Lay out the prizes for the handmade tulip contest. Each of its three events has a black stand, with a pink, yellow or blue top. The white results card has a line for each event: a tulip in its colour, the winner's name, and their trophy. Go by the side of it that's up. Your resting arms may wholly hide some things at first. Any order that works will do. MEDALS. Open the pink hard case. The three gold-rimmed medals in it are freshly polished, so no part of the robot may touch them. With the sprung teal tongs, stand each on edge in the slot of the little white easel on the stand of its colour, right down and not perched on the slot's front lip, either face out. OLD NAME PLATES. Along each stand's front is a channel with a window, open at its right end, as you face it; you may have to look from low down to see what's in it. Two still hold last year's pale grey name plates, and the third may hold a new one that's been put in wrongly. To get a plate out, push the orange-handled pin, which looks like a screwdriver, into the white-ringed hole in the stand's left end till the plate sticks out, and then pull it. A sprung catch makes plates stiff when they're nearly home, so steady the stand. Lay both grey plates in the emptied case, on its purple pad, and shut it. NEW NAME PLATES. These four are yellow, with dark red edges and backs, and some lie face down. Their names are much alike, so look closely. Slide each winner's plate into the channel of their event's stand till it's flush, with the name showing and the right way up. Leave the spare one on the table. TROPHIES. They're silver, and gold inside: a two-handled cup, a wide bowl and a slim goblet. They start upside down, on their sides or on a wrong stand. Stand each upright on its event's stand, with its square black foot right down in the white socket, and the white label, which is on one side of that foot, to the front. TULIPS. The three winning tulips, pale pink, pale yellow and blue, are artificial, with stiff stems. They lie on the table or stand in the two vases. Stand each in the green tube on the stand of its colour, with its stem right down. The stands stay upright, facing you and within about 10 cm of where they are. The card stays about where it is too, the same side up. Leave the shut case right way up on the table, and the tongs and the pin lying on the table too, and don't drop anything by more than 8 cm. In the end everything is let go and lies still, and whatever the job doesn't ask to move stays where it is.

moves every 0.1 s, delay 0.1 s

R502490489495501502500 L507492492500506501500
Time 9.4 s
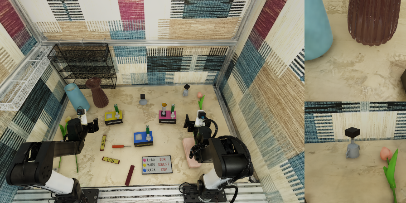C551 R562688375504512599600503496092 L404700377492544589600502508092

R504480478491502503500 L514485483501511502500
R505471471489503505500 L519478477501515503500
R506476462481503506500 L525473470502520504500
R506491458470503508500 L530474465500524505500
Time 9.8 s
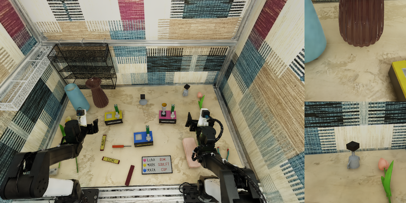C551 R562674368504510599600506495092 L407693372500541591600503499092

R507495452464503508500 L533477459498527506460
R506498446461503509500 L535480457496528506460
R506499441460503510500 L536484456495529506463
R504498437461503510500 L537485455494529506482
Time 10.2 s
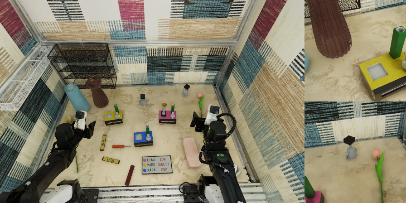C551 R565657355507531595599511489092 L417680360522537590596510473045

R503496436462502510500 L538479456495530506491
R502492436464502510500 L538473457497530506500
R501493441467501510500 L535475459497528505500
R497494446471500510500 L533481461497526504500
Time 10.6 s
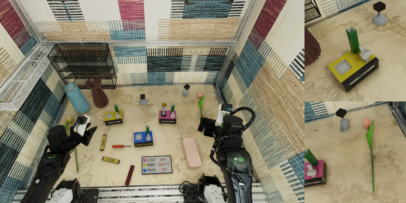C551 R569647338508556583597516480092 L427671348542540582584516449036

R494496451474499509500 L530485464496523504500
R491501464481497507500 L529482464498523503500
R491506476488496504500 L529477464499524503500
R491510485492496503500 L526477467500521503500
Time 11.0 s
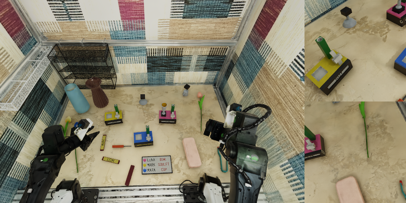C551 R569644329506569572595517475092 L433667340554543572573518435036

R494506491496497502500 L527476466500522503500
R496501495498498501500 L526478465500521502500
R497500497 L523478467500519502500
R497499498 L517484475500514501500
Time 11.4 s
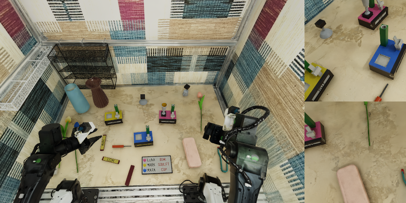C551 R568646326504573568595518476092 L440659332566544561559521422036

R498498500 L514486478500512501500
R499497500 L513488480500511501500
R499497500 L512486481501511500500
R499497501 L511486484501510500500
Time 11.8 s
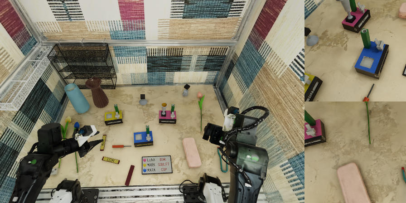C551 R567646326503574567595518476092 L444656326571546554549522416036

L510488486500509500500
L510489487500508500500
L509489488500508499500
L507489488501507499500
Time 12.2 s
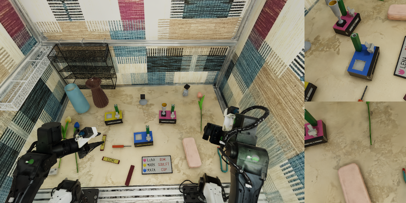C551 R567646326503573568596518477092 L446654323574547548543523413036

L507488489501507499500
L507489490501506499500
L506491492501505499500
L504493493500504499500
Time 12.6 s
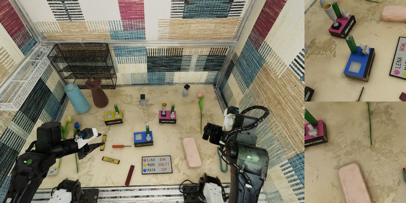C551 R567646326502573568596518477092 L447653322575547546540523411036

L503494495500503499500
L503493495501503498500
L503493495501502498500
L502493496
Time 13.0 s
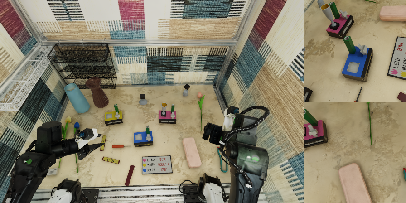C551 R567646326502573568596518477092 L448652321576547545539523411036

L502494497
L501496497
L501499498
hold
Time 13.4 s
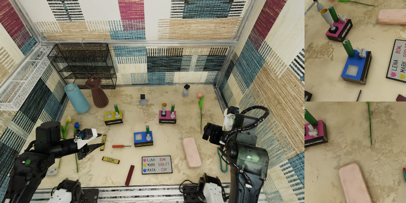C551 R567646326502573568596518477092 L448651320577546545538523410036

hold
hold
hold
hold
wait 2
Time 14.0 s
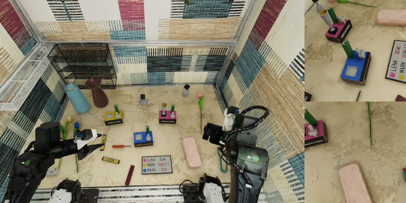C551 R567646326502573568596518477092 L448651320577546544538523410036

hold
L499501501
R497515501497497499500 L499501501
R494530501494494497500
R492543501491492496500
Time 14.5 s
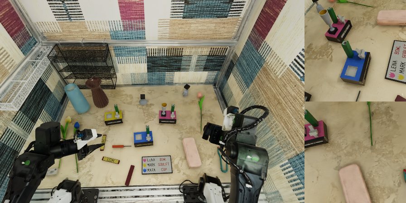C551 R566647327501574568596518479092 L448651320577546544538523410036

R493548500490492495500
R495546501491493495500
R495545502492493495500
R495545502492492494500
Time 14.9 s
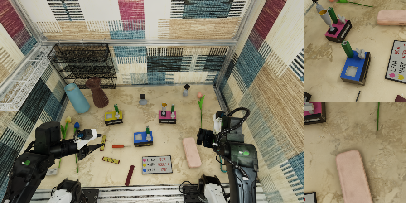C551 R563661327497581559598513486092 L448651320577546544538523410036

R494545502492492494500
R494545502492492494500
R494546502491492494500
R494547502491492494500
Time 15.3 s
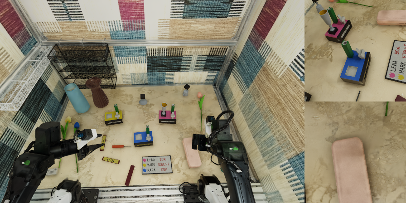C551 R559677328496587550600507496092 L448651320577546544538523410036

R495544502491492495500
R497532501494494496500
R498526501495495496500
R498524500496495497500
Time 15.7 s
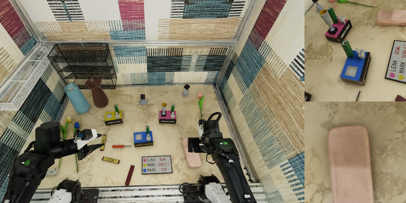C551 R558687329496591542600504502092 L448651320577546544538523410036

R498526498495495497500
R499524496495495497500
R499521496495496497500
R499518495496496497500
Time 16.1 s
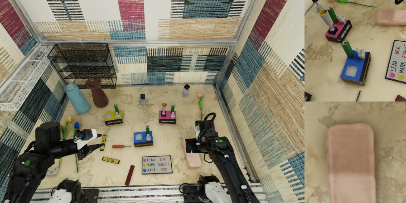C551 R556693330496592539600502506092 L448651320577546544538523410036

R500517495496497498500
R500517494496497498500
R501517493495497498500
R500517493495497498500
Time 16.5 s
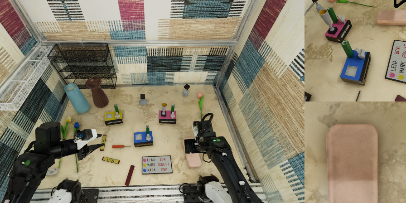C551 R556696331496593538600501508092 L448651320577546544538523410036

R501514492495498498500
R501511492496498498500
R502510491496499498500
R502509491496499498500
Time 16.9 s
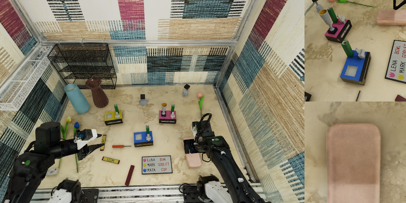C551 R555697332495593537600501510092 L448651320577546544538523410036

R502510491496499499500
R503510490496499499500
R502508491497500499500
R502504494
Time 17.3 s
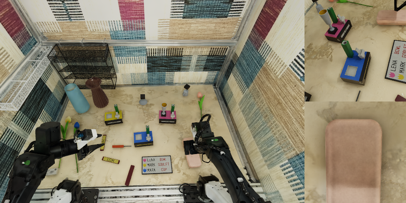C551 R555699330496594535599500511092 L448651320577546544538523410036

R501501497
R501500497
R501501497
R501501497
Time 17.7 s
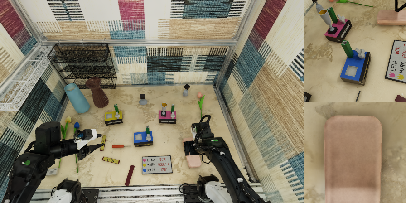C551 R556699330496594535599500511092 L448651320577546544538523410036

R501501498
hold
hold
hold
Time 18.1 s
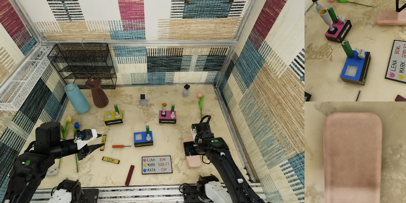C551 R556699329496594534599500511092 L448651320577546544538523410036

hold
R498512501
R497523501
R497521502
R496517507
R495512512504500501500
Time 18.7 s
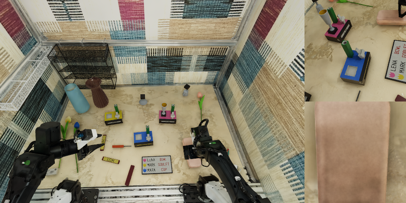C551 R556706327497595530599500511092 L448651320577546544538523410036

R496510511504500501500
R496510510503500501500
R496509512504500501500
R496508511504500501500
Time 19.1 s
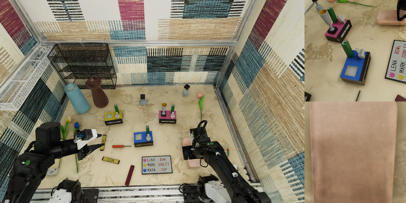C551 R555710328497595531599500511092 L448651320577546544538523410036

R497507510503500501500
R497505511504500501500
R497506511503500501500
R497506510503501501500
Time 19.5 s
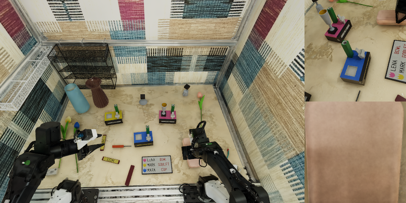C551 R555713329497595531599500511092 L448651320577546544538523410036

R498503509503500501500
R498500508503500501500
R498499507
R498499506
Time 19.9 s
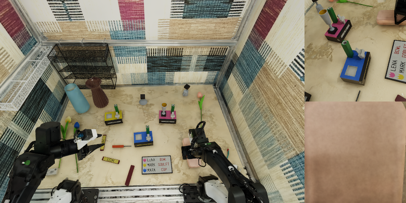C551 R555715330497595532599500511092 L448651320577546544538523410036

R498499505502500501492
R498499504502500501492
R499499503501500501484
R499500501500500500484
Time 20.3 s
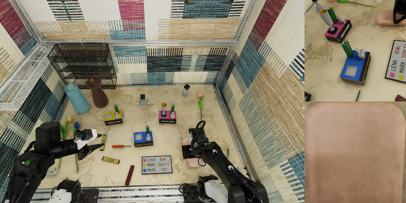C551 R555714331497594533599500511082 L448651320577546544538523410036

R499500500500500500484
R499500500500500500485
R499500500500500500490
R499500500500500501490
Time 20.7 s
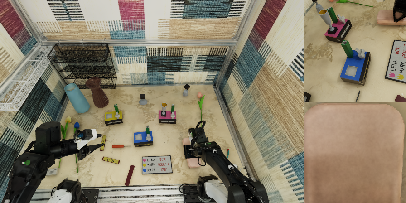C551 R555714331497594533599500510067 L448651320577546544538523410036

R499500500500500500492
hold
R499497500
R500495500
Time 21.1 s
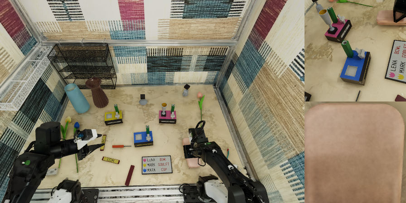C551 R555714331497594533599500511067 L448651320577546544538523410036

R500495500
R500495500
R500495500
R500495500
R500495500
R500495501
R501495501
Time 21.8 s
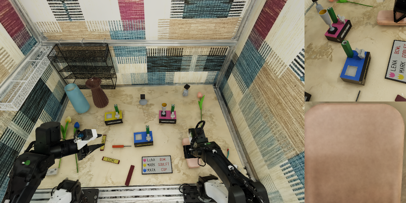C551 R554714331497594533599500510067 L448651320577546544538523410036

R500496502
R500497502
R500499502
R500499502
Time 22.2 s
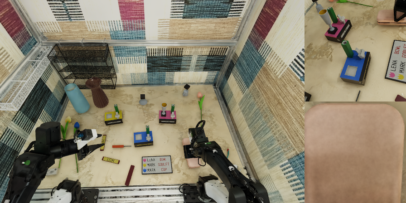C551 R554713331497594533599500510067 L448651320577546544538523410036

R500499502
R500499502
R500499502
R500499502
R500499502
R501499502
R501499502
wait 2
R501499502500500509490
R501497502499500517490
R501496501498499524490
R495495500498496527490
R489495497497493530490
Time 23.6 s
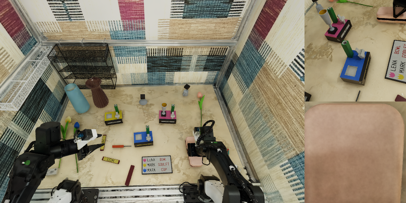C551 R559712332487593534599512504067 L448651320577546544538523410036

R486495495497491531490
R486493494497491533490
R485491494498492534490
R485491492498493535490
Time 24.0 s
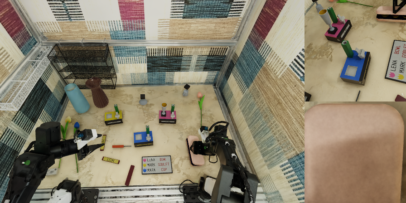C551 R561711333464588531593536504067 L448651320577546544538523410036

R484491490497494535490
R484491489497494535490
R484491488497495535490
R486491488497496535490
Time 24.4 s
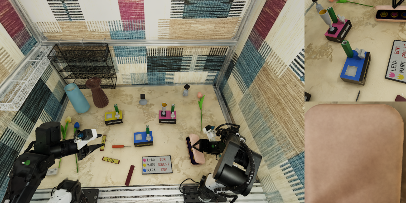C551 R563710335441575529580560505067 L448651320577546544538523410036

R486491488497497535490
R487491488496497535490
R488491488496498535490
R487493487497498526490
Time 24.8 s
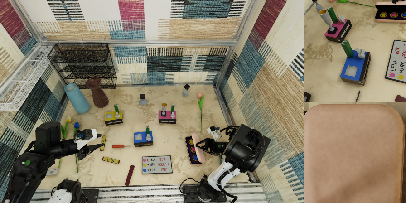C551 R564708335421555528559581504067 L448651320577546544538523410036

R486494487498498517490
R486495486498497510490
R487495488498498508490
R488496489496499508490
